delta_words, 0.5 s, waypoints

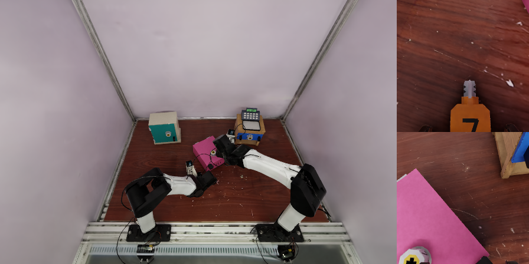R 140 724 485, 6 69 72, 98 10 -18, 56. L -56 858 387, -22 69 68, 95 1 30, 57. Camera 873, -1 77 64, 100 2 0

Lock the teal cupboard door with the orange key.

R tipaway 0 open 1 L right 2 down 1 tipright 1 close 3
